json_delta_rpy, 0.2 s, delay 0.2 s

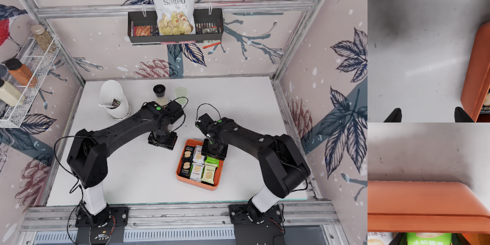R 233 -153 41, 0 0 -100, -30 -95 0, 49. L 262 58 99, -1 1 -100, -32 -95 0, 57. Camera -91 -34 866, 52 1 -85, -2 -100 -2

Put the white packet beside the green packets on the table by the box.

{"right": {"position": {"x": -0.5, "y": -0.2, "z": -0.5}, "rotation": {"roll": 0.0, "pitch": 0.0, "yaw": -0.1}, "grip": 0.44}, "left": {"grip": 0.58}}
